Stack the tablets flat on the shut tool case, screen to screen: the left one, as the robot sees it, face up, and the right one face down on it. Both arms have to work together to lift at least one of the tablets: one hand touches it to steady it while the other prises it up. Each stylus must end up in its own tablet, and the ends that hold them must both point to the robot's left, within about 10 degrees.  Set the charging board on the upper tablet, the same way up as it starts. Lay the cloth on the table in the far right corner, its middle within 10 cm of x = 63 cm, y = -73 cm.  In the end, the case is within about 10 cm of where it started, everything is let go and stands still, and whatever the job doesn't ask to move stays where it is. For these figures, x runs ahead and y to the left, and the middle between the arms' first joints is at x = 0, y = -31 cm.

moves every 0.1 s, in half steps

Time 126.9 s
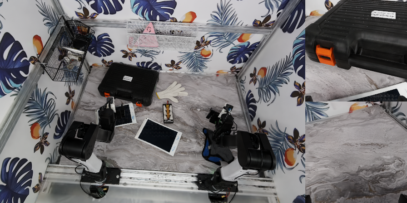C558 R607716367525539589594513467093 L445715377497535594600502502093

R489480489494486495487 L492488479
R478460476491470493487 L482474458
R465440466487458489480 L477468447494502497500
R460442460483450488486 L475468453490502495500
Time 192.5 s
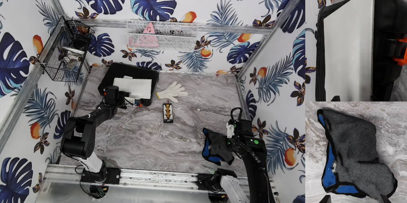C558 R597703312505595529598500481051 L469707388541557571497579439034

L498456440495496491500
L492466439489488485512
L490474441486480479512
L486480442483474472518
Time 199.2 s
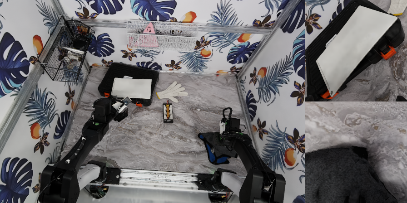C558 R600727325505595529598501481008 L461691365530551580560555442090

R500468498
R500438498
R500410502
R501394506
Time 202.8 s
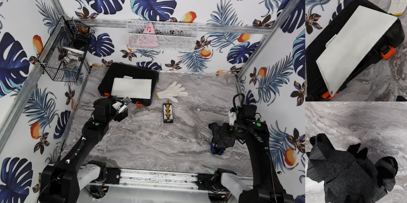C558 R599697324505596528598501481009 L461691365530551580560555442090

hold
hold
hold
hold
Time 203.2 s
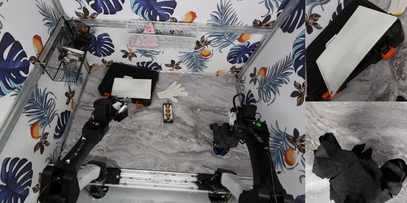C558 R599697324505596529598501481009 L461691365530551580560555442090

hold
hold
hold
hold
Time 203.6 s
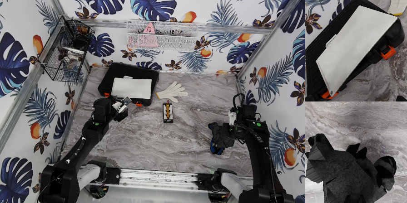C558 R599696325505596529598501481009 L461691365530551580560555442090

hold
hold
hold
hold
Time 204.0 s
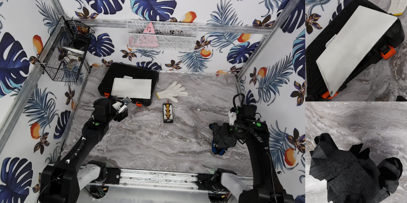C558 R599696325505596529598501481009 L461691365530551580560555442090

hold
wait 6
R507488527504500498491
R515476554510502499491
R523466577512502497491
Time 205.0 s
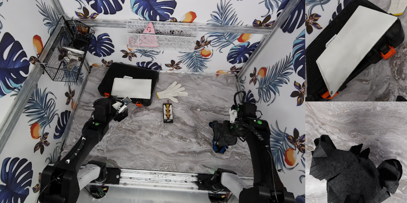C558 R600693329506595532598501481009 L461691365530551580560555442090

R518478562510502497491
R520486562510502497491
R522490566510502497491
R528488583512502497491
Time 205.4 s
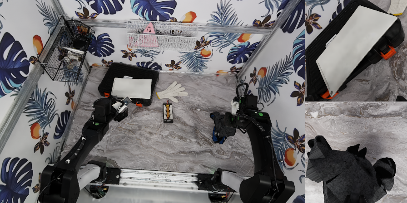C558 R603690339507593537598501480009 L461691365530551580560555442090

R522492564510502497491
R522500566510502497491
R523506573512502497491
R527508591514502497491
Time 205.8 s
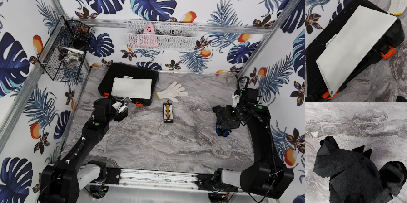C558 R606689350508590542598501479009 L461691365530551580560555442090

R523508573512502497491
R525506575512502497491
R526504579514502497491
R531508596517502496491
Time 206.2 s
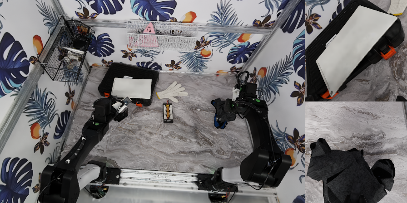C558 R609690359510588546598500478009 L461691365530551580560555442090

R525510575512502497491
R525510575514502497491
R526506581516502498491
R531506596519504496491
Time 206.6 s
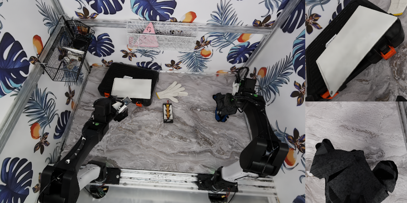C558 R613691372512585552597500478009 L461691365530551580560555442090

R525508577514502497491
R525510577514502497491
R526510579514504497491
R531510596517504496491
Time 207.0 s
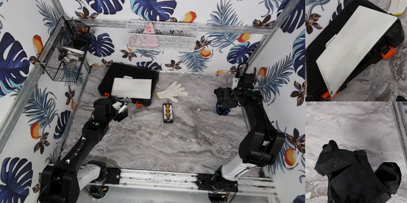C558 R616692383513581557597500477009 L461691365530551580560555442090

R525512573512504497491
R525518571510504499491
R527520575510504499491
R528522581510504499491
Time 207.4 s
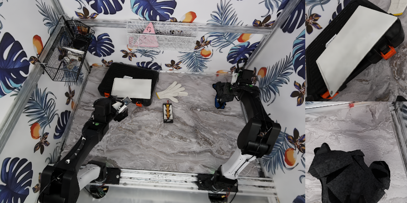C558 R619694395514578561597500477009 L461691365530551580560555442090

R528536581508504499491
R526544579
R524538565
R524542567
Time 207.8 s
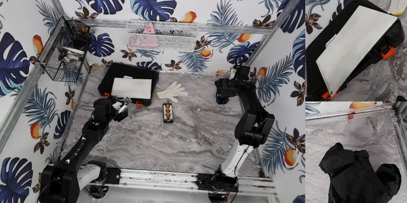C558 R622699406514577563597500477009 L461691365530551580560555442090

R524542563
R522538558
R519546548
R517546536
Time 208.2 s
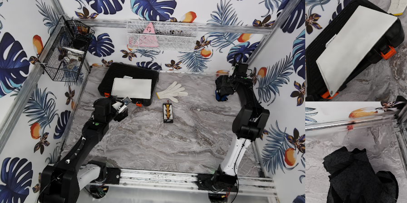C558 R624702415515575564597500477009 L461691365530551580560555442090

R515544532
R514544523
R511540513496502504491
R511540509496502504491
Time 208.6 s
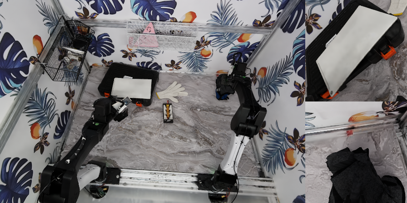C558 R625704419515575565597500477009 L461691365530551580560555442090

R509540507496502504491
R511542511496502502491
R509546511494502501491
R509546513494502501491
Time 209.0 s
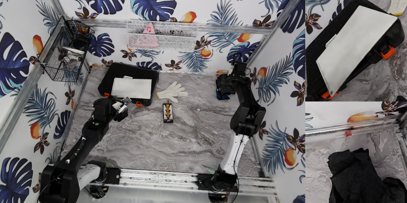C558 R626706420515575565597500477009 L461691365530551580560555442090

R507544511494502501491
R506540505494502503491
R504536500494502503491
R504534498496502504491
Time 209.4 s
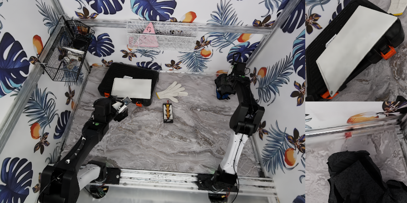C558 R627706422515575565597500477009 L461691365530551580560555442090

R504536498496502502491
R504536498496502502491
R504534498
R504530496
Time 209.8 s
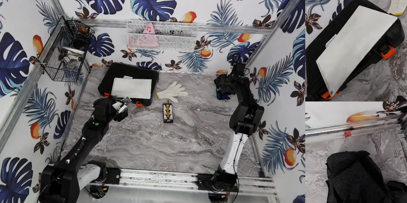C558 R627709422515575564597500476009 L461691365530551580560555442090

R503522494
R500512496
R500504498
hold
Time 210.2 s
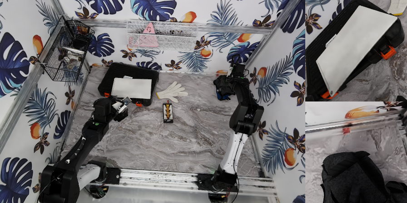C558 R627711422515576563597500476009 L461691365530551580560555442090

R498500498498500502514
R498500498498500502506
R498498500498500500516
R500496500500500500508
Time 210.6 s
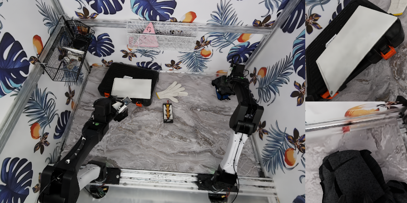C558 R627712421515576563597501476022 L461691365530551580560555442090

R500492500500500500518
R500488502502500500512
R500488502502500500519
R500486504502500500513
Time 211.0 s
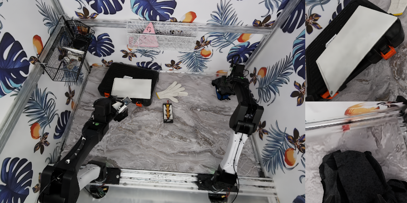C558 R627712421515577562597501476046 L461691365530551580560555442090

R500486504502500500519
R500488502502500500512
R498474496500500500506
R497454490
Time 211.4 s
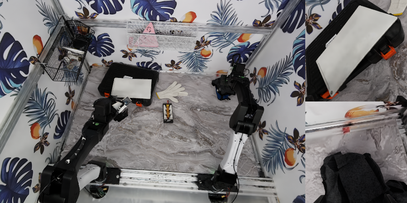C558 R627710421515577562597501476061 L461691365530551580560555442090

R494432481
R493420473
R487414450502500498510
R484400436506500499510
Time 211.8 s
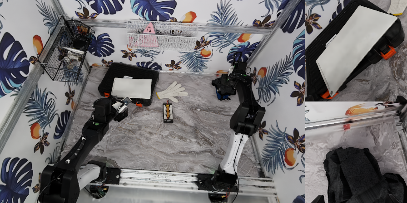C558 R626705417514579560597501476067 L461691365530551580560555442090

R481400426508500497515
R481412432508500497510
R484432442506500499505
R490456463
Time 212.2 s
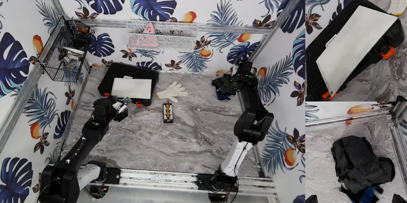C558 R624694407515578561597501476079 L461691365530551580560555442090

R491466469504500498510
R491468467504500498510
R489464465504500498505
R491454469508500499500
